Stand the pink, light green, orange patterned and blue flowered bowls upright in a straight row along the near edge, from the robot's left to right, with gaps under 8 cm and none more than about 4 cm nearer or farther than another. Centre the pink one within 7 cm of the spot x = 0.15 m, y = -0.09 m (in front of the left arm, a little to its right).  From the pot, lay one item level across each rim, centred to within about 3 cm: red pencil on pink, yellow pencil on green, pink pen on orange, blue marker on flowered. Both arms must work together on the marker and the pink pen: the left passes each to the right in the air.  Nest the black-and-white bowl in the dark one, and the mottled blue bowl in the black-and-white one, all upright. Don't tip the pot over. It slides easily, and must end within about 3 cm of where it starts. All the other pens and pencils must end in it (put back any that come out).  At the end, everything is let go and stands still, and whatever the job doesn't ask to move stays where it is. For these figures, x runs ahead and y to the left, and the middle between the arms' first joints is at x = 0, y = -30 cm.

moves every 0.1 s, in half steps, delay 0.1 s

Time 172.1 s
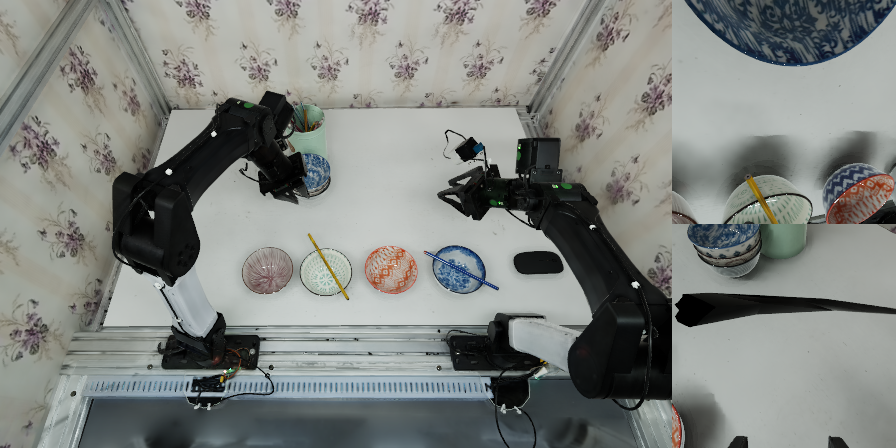C558 R553660369438558554566501575037 L480666370536593500592465518022

L472468601549534519496
L474468605550532520500
L476466609553534519500
L478464611554534518500
L478462613554534518500
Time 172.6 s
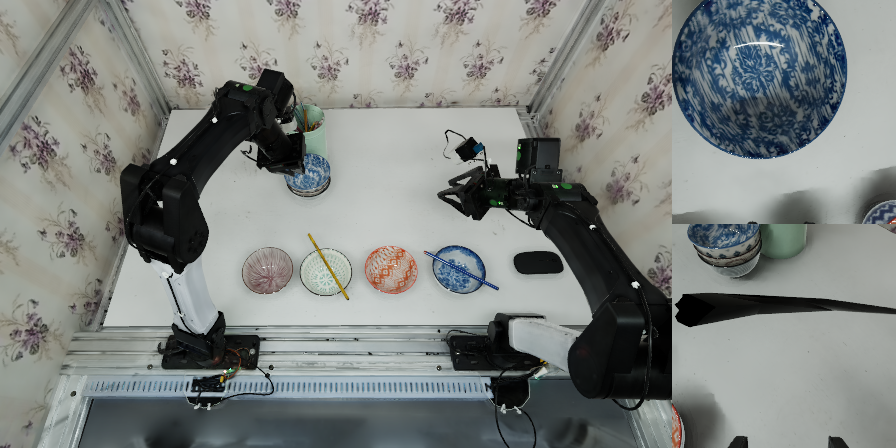C558 R553660369438558554566501575037 L477663385528594517596473491019

L477460615554532518500
L482464591543524512500
L484464585540522513500
L485464581539522511500
L485462584540520510500
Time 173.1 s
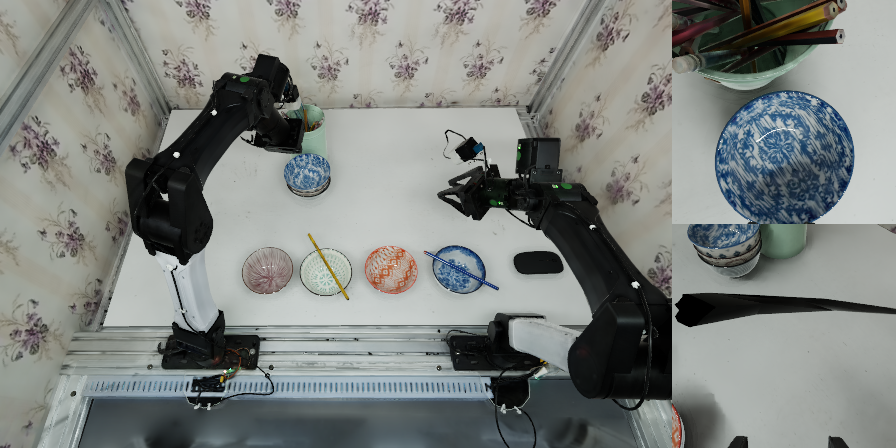C558 R553660369438558554566501575037 L475660399526591533594484471019

L486468566534516508500
L486468562530512507495
L489468559528512506495
L489468559528510506500
L487470555526508505500
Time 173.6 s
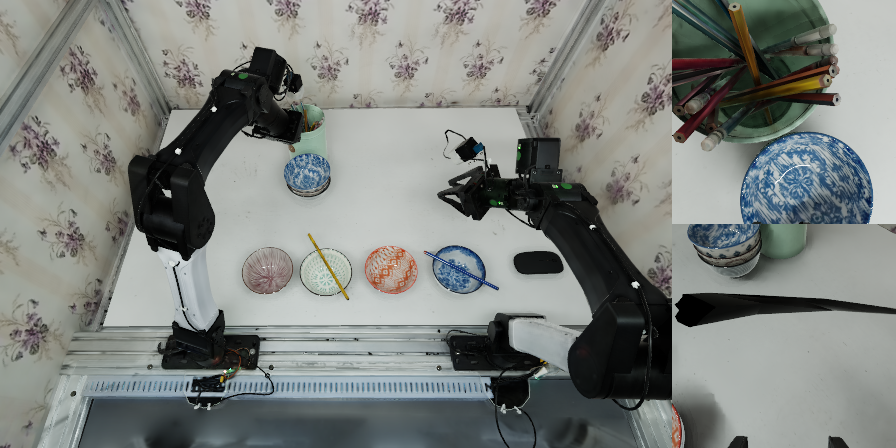C558 R553660369438558554566501575037 L474659406526587541591491460015

L486468552526508505500
L487468550525508503500
L487468550524506505500
L487468550524506505500
L489470544520504503500
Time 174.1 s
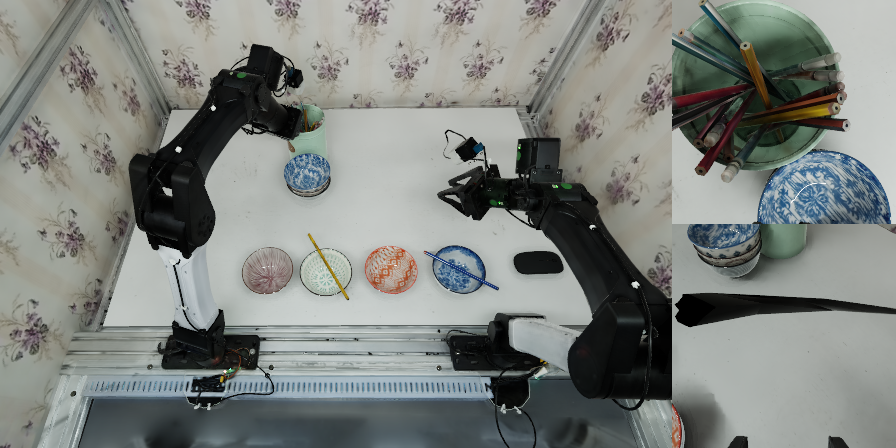C558 R553660369438558554566501575037 L473658410527585545589496455015

L490472537519502501500
L488472533516500502500
L489474532514500501500
L490474530514500501500
L490474530514500501500
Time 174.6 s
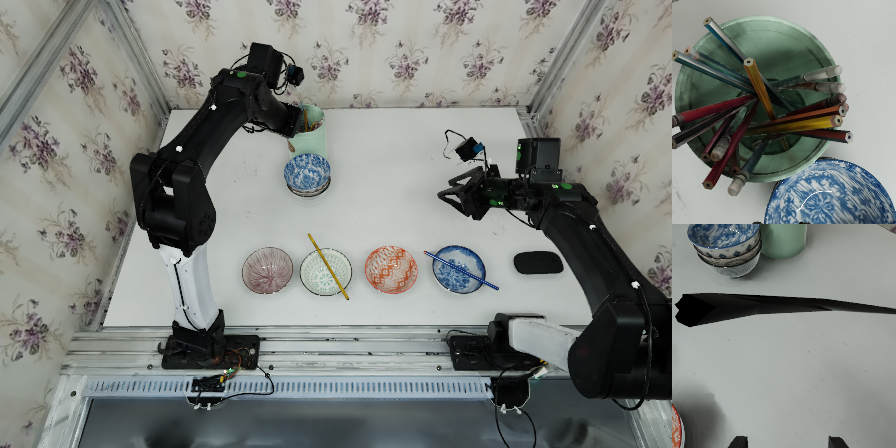C558 R553660369438558554566501575037 L473657412527584547589498454015

L491478526513500500500
L494486518509500502500
L498494509
hold
hold
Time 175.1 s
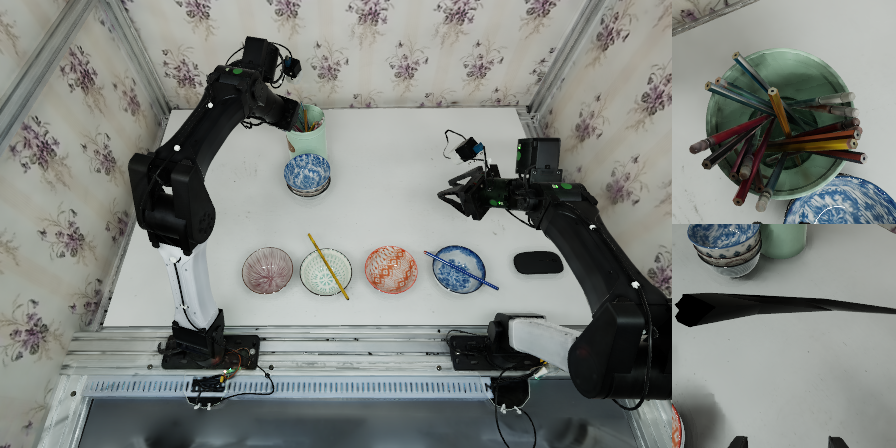C558 R553660369438558554566501575037 L472655415526581552589501454015

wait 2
L490500503506512489500
L478498509511524481500
L468500513516534475500
L467488511521540471500
L481470509527546467500
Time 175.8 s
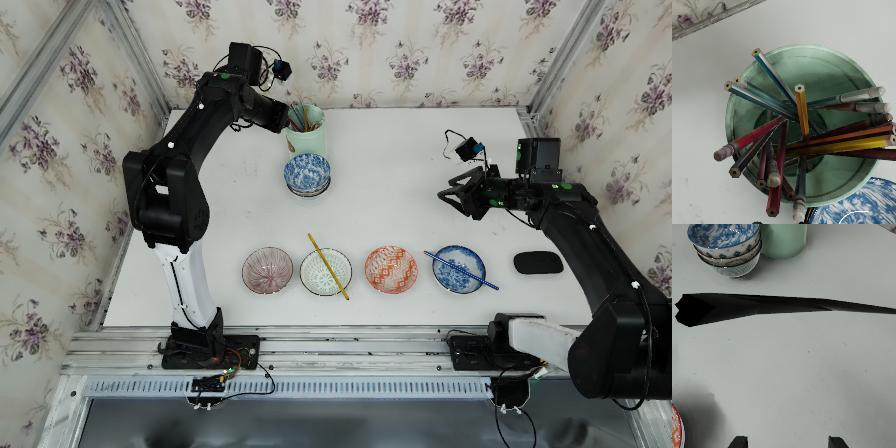C558 R553660369438558554566501575037 L466658419535578552585497448015

L492462504531550465500
L493462502531552465500
L492472501529552464500
L490484500526552465500
L489496502523554465500
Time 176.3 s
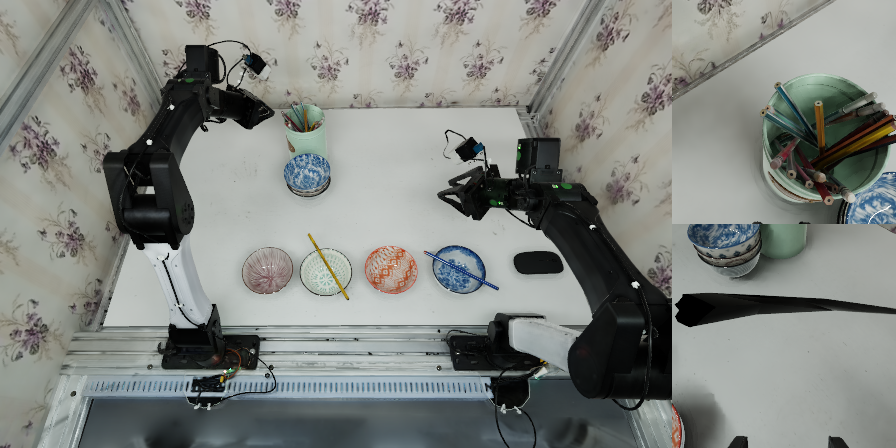C558 R553660369438558554566501575037 L458654423560561553570494429015

L489492502523554465500
L489480502525554463500
L489474494525552463495
L490476487522550464495
L498484479513540470500
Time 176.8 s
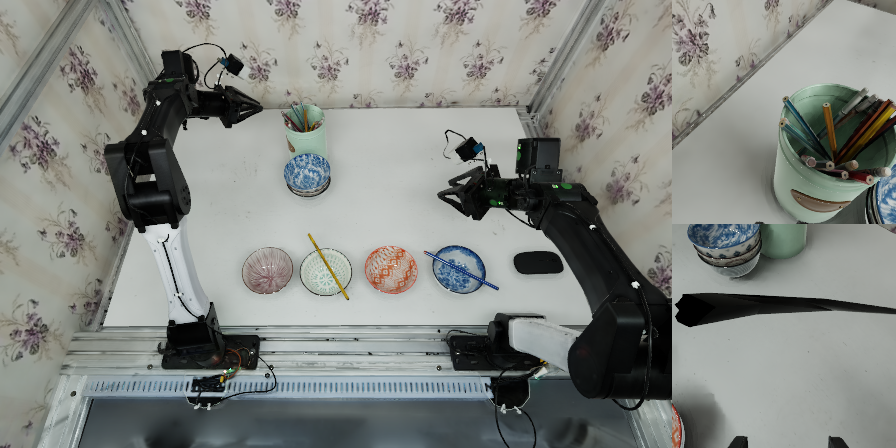C558 R553660369438558554566501575037 L451655430581542542547497412011

L513494475503530475500
L526498472498522479500
L531498478496518482500
L529502484496514485500
L526504489496512485500
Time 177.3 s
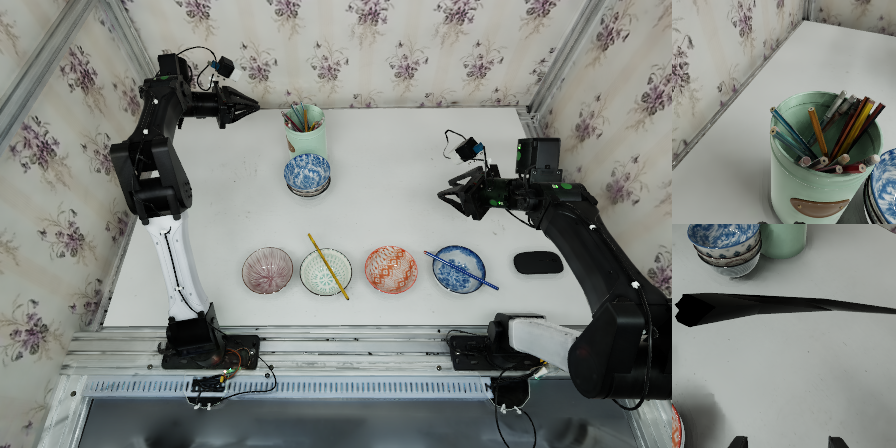C558 R553660369438558554566501575037 L450656430589532533535500406010

L527504487495512486500
L528504489494510488500
L528506489494508488500
L527502487496508489500
L522500487493508490500
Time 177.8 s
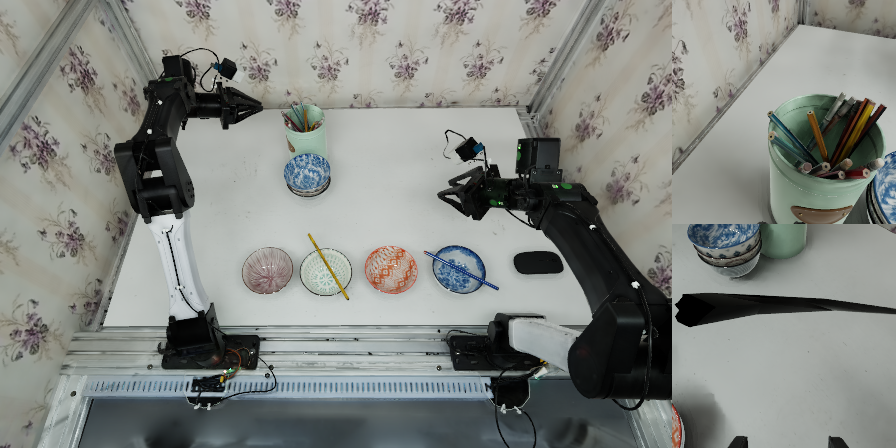C558 R553660369438558554566501575037 L452657431590530532533501406010

L519498484491506488500
L518496483490506490500
L518498483490506490500
L517498480490506490500
L515500484490506490500
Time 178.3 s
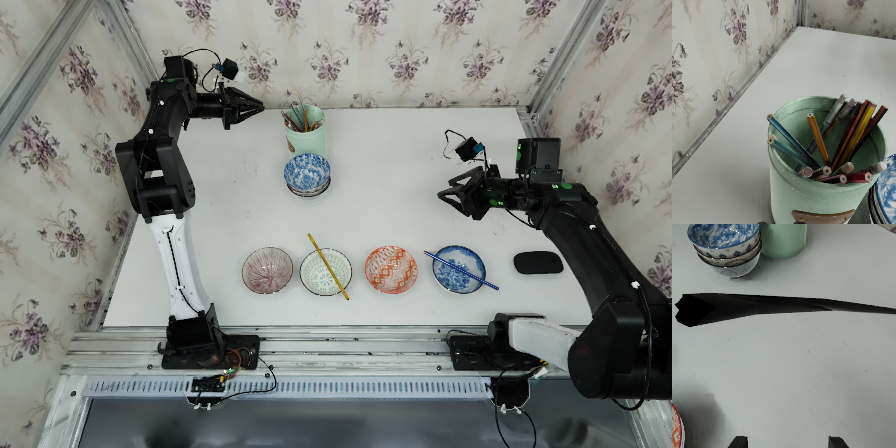C558 R553660369438558554566501575037 L453657431590529531532501405010

L511500486490504493500
L504498491494502495500
L501500496
hold
hold
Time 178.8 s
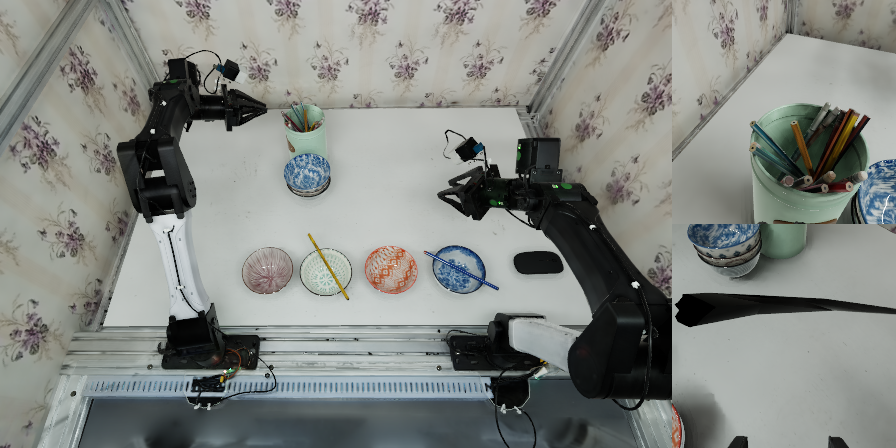C558 R553660369438558554566501575037 L455657429592527528530496405010

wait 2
L506508502
L516516502
L515512504
L518500506508500503500
L514488511512498504500
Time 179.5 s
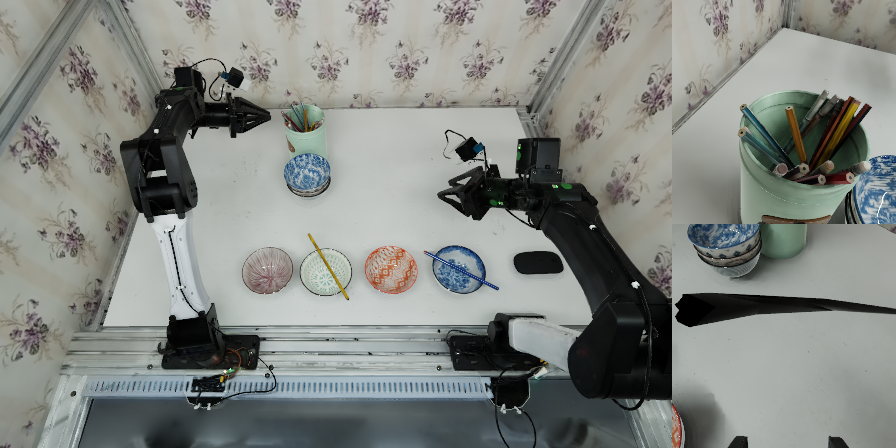C558 R553660369438558554566501575037 L457662428593527526529491405010

L513492510512498504500
L510486507512498504500
L510476510514498505500
L510474513515498506500
L510474510514498505500
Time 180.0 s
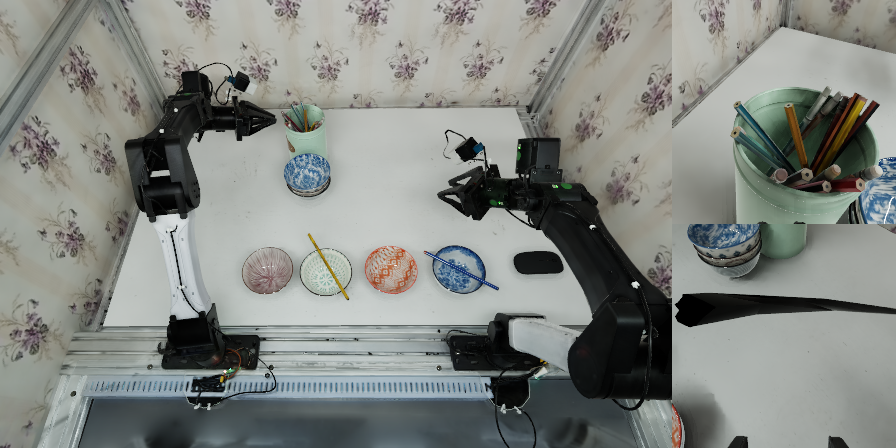C558 R553660369438558554566501575037 L459665429593526525529490405010

L508478509512496507500
L508480509511496506500
L504474511512496507500
L502468511512496507500
L498468509512496507500
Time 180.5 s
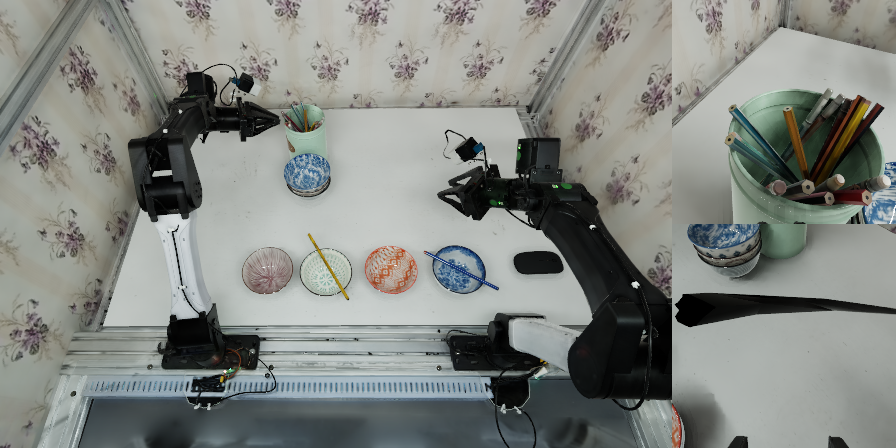C558 R553660369438558554566501575037 L461666429593526525528490405010

L498468509512496507500
L498468509514496508500
L496468509514496508500
L497470508514498505500
L498476506510498503500
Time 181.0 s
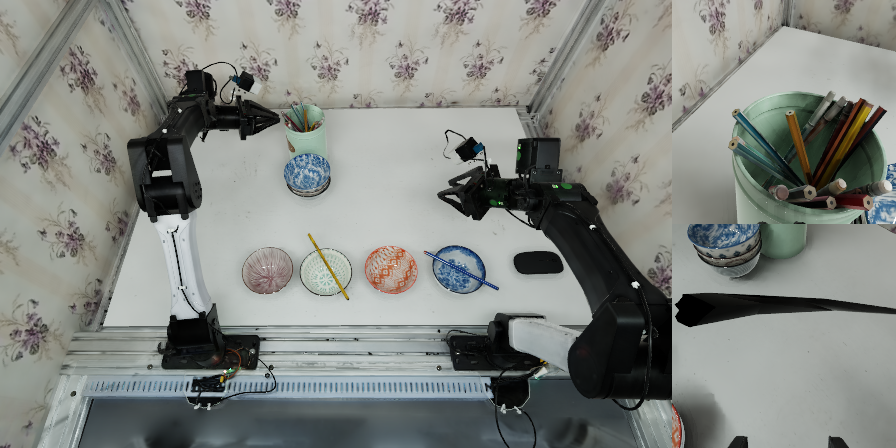C558 R553660369438558554566501575037 L461665429593527527530492405010

L501486506508500503500
L499494504
hold
L500506500
L500510497
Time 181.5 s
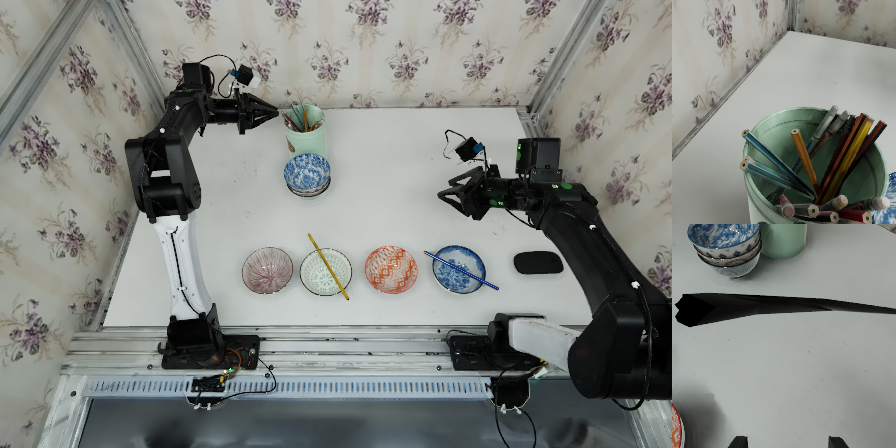C558 R553660369438558554566501575037 L461661430592527529530498405010

L501510498
L501510498
L500508500
L500508500
L500508500
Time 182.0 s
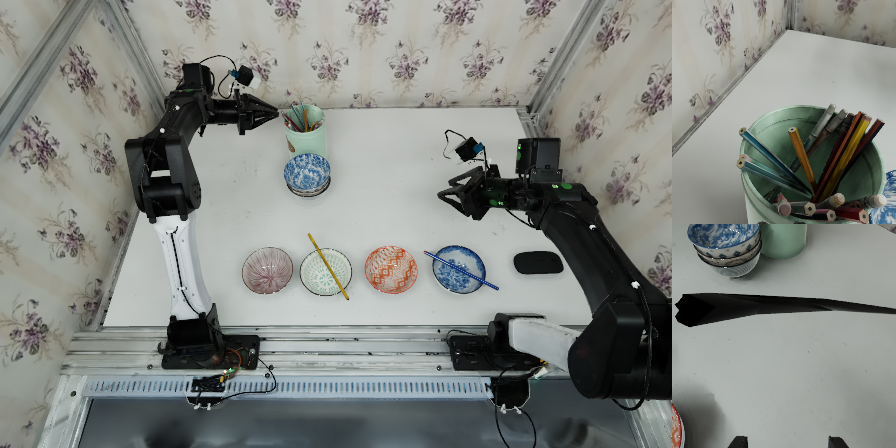C558 R553660369438558554566501575037 L461661430592528528530497405010

L500508500
L499506502
L500506500
L500506500
L500506500
L500506500
L500506500
L505510504
L508512506
L512512507
L514514508
L512512507
L512514507
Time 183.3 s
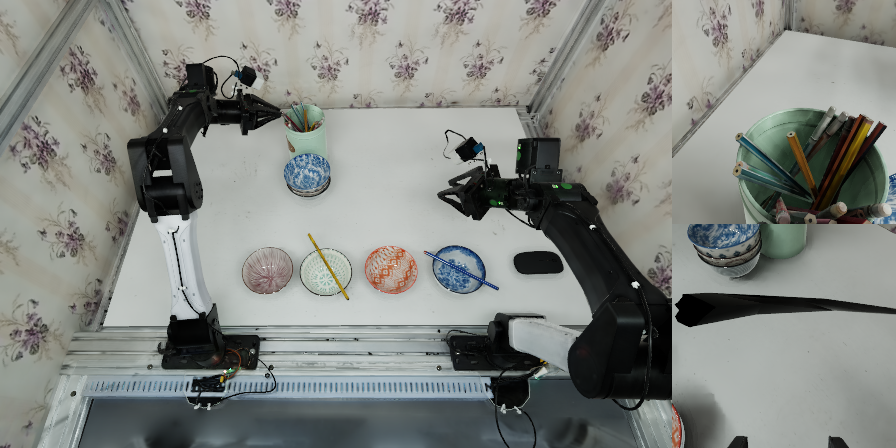C558 R553660369438558554566501575037 L463661431592527527529498404010

L512516507
L512518504494496498500
L508520503494496498500
L503516502493496500500
L499504504
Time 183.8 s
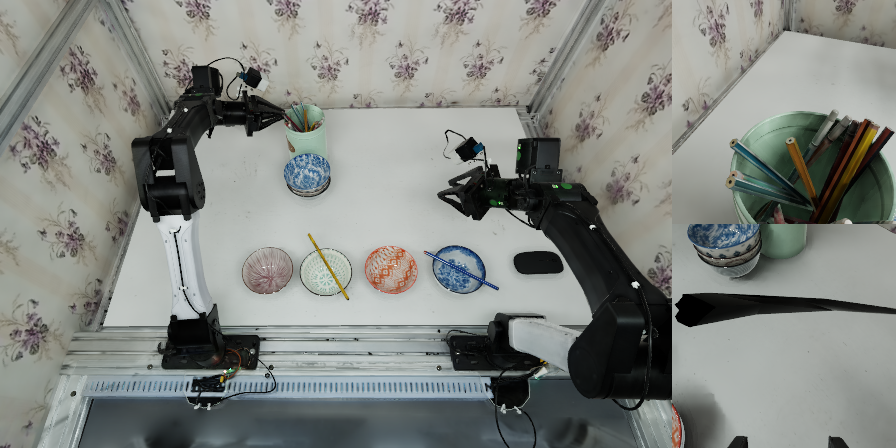C558 R553660369438558554566501575037 L465663431592527527529497404010

hold
hold
hold
hold
hold
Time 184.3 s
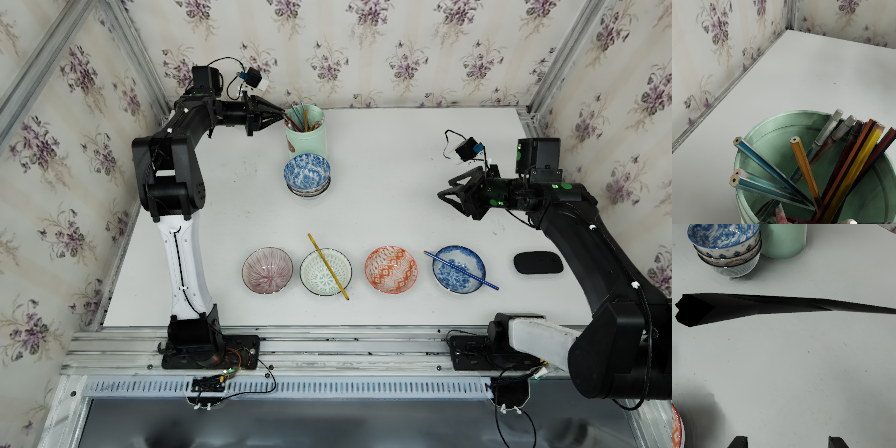C558 R553660369438558554566501575037 L465663431592527528530496405010

hold
hold
L501500498500500500490
L501500498500500500490
L501502498500500500495
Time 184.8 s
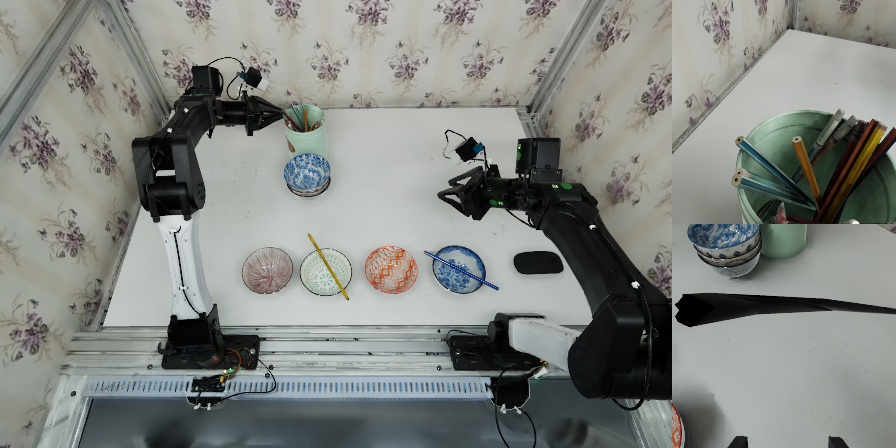C558 R553660369438558554566501575037 L465663432592527528531496405005

L501500498500500500495
L501500498500500500495
L500500497
hold
hold
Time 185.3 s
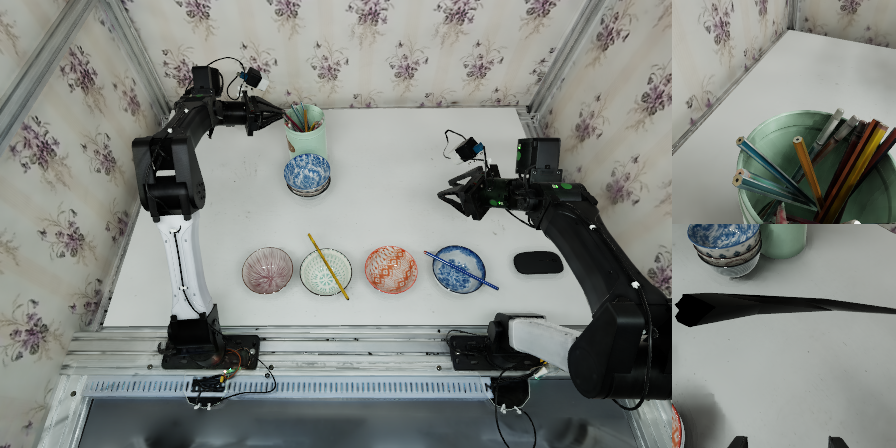C558 R553660369438558554566501575037 L465664432592527528530497405005

hold
hold
R473496513504492505500 L500484497496500505495
R445490524506484512500 L498468496496498509495
R435488531509482514500 L497460498497498510495
R424480536513478520500 L496452499499498512495
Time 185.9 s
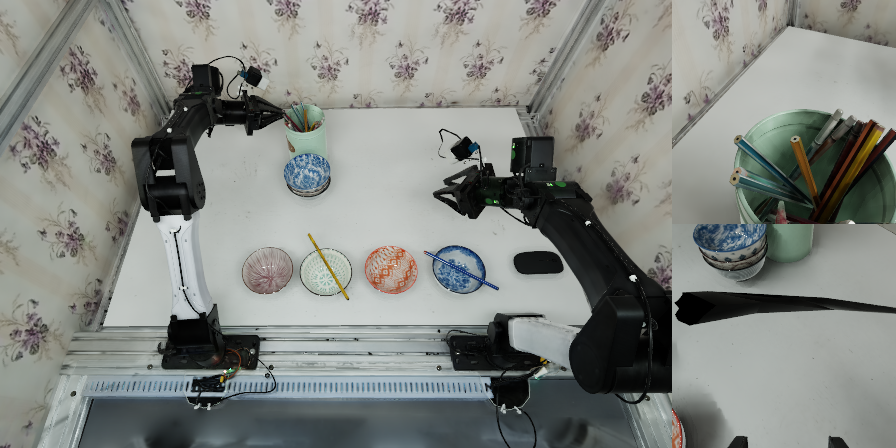C558 R549661370435557551563501578037 L465663431591530528531494405005

R422468542516478522500 L496446499502500511495
R414464546518476526500 L496444499502500511495
R410460548518474526500 L494448498498498509495
R409452549521474528500 L492462497492496507495
R410448550524474528500 L490470497491494506495
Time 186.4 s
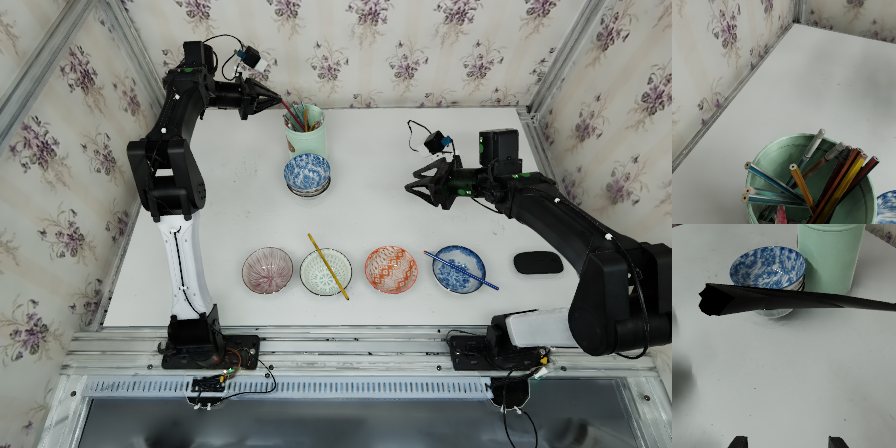C558 R534661376423547542550505586037 L464651431588536530533497406005

R409448549524474528500 L484466498490488500495
R410450548521472528500 L477462498490484497495
R409450545521472528500 L471450496489480494495
R411452543521472528500 L466420495496476492495
R409454539521472528500 L456396495502474491495
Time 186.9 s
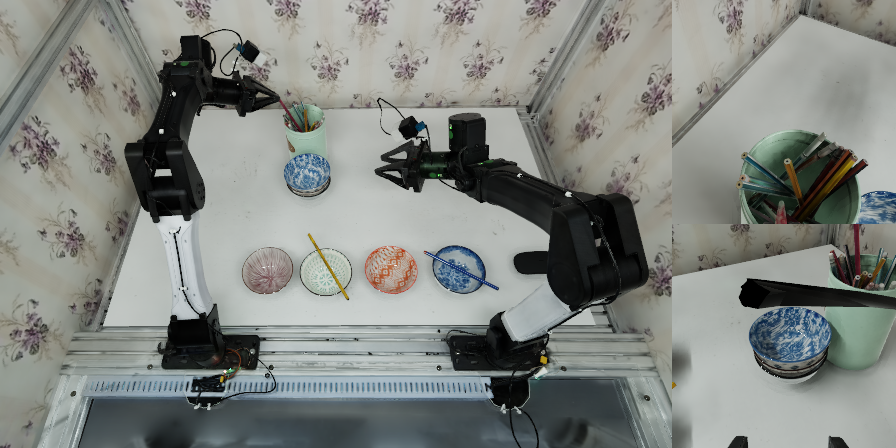C558 R517657385411532532535503594037 L463649430586540532540487409005

R409454539520472527500 L449390495504472491495
R410456538520472527500 L445394497504472488495
R413456537520472527500 L446406495498470486495
R414460536520472527500 L447410498496470485495
R412464534518472526500 L444408496496470482495
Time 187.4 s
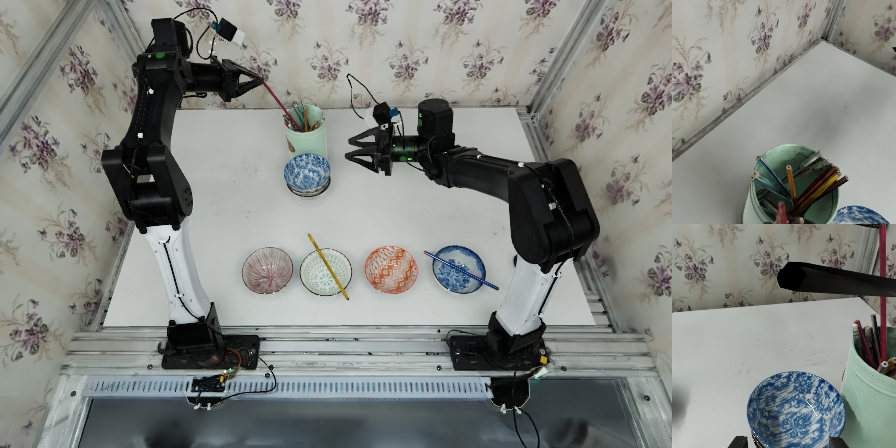C558 R500652392403516518518498598037 L455634427582537544553481418005

R413466533517472525500 L439402492498470479495
R423468527515474524500 L440408490500472480495
R452476514510484517500 L464412468506482489495
R478484503506490509500 L487416448510494497495
R493488500504496505500 L504426438510500503495
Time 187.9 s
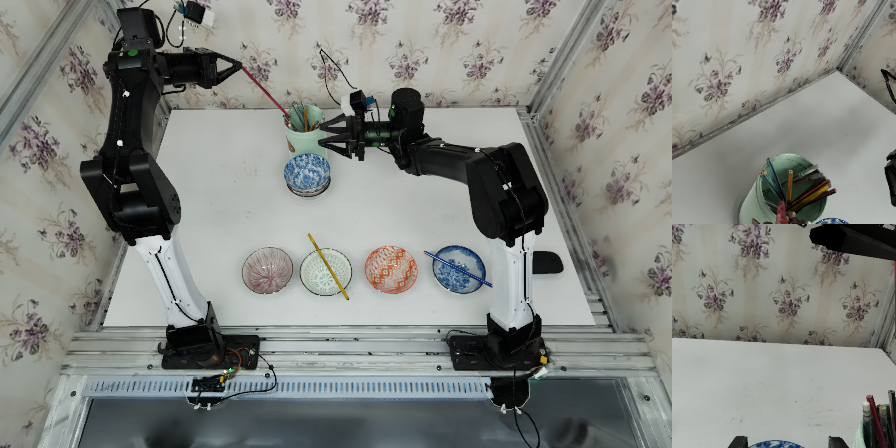C558 R486649398400502504504492600037 L447623424577533555563471428005

R495492504 L514434428511506508495
R495494504 L522448419513512512495
R495496506 L530460415512516517495
R495498506 L538476416513520520495
R495502504 L552488417513524522495
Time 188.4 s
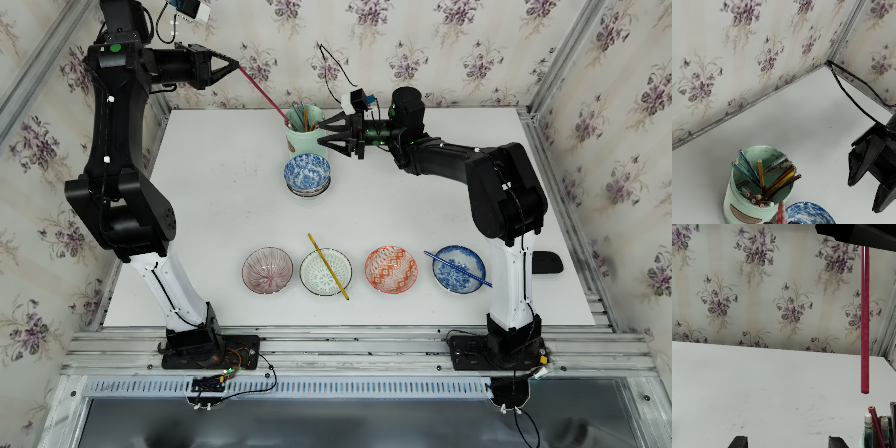C558 R486647398400500503502490599037 L450614411577535553562476425005

R496506502 L557498420513524522495
R497506500 L558518438515524524495
R498504499 L555530456516522522495
L549536471516520522495
L536526485517514518495
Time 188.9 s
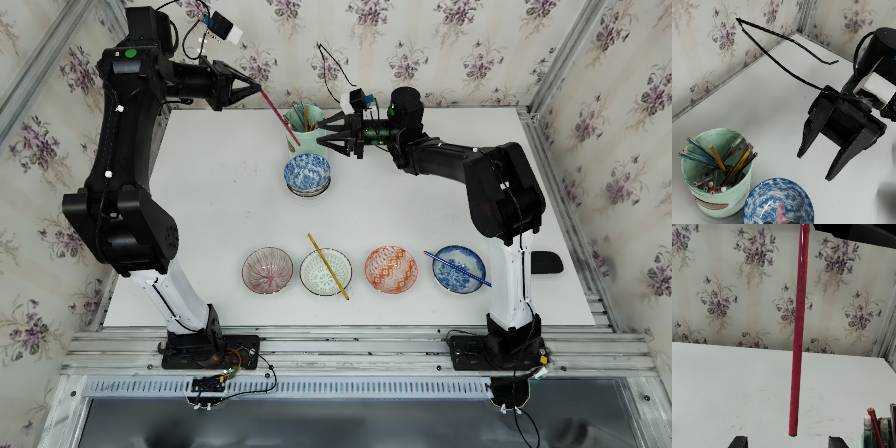C558 R485647398400500502502490599037 L462619398580544541552485416005

L528514493519512514495
L521504495520510513495
L520496500520508510495
L517492500520508507495
L514490501518506506495
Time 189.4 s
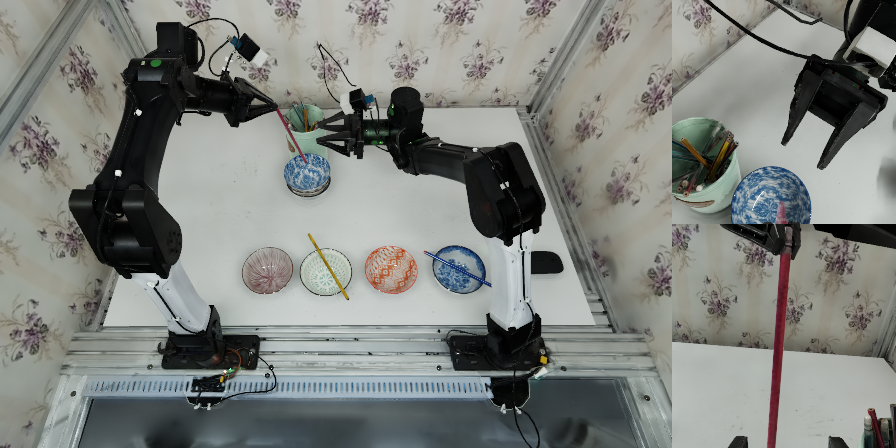C558 R485647398400500502502490599037 L468627396579550536547490412005

L512488501519506504495
L512486501518506503495
L512484501518506503495
L513484502518506503495
L510482503516506502495
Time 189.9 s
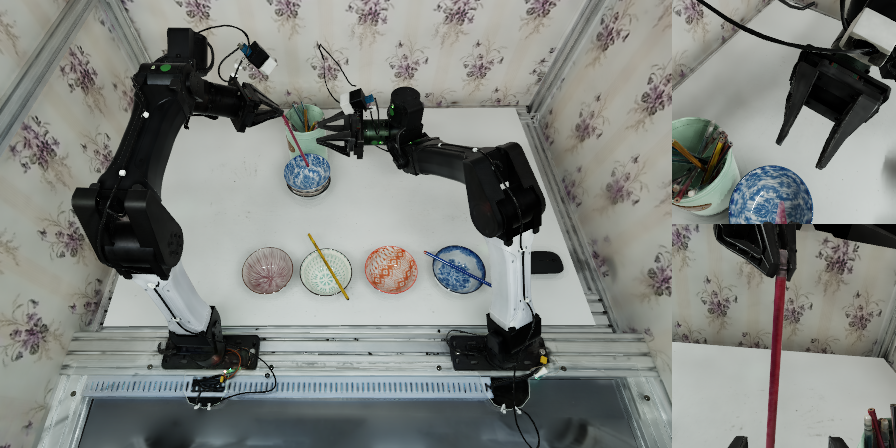C558 R485647398400500502502490599037 L470630396578552535544493411005

L506480502514504501495
L502474504514502501495
L500474503514502501495
L500474503513502500495
L502474501514502498495
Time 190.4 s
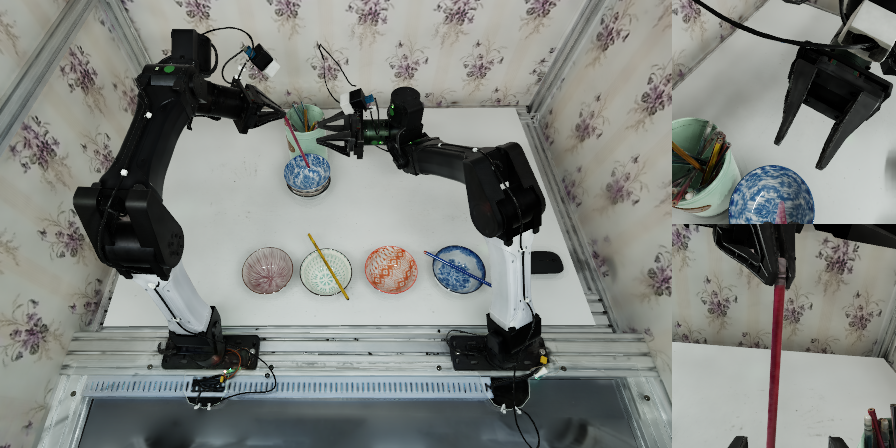C558 R485647398400500502502490599037 L471631396578553534544494410005

L502474501513502500495
L502478501511502498495
L502488501506502499495
L502494504
L502496501
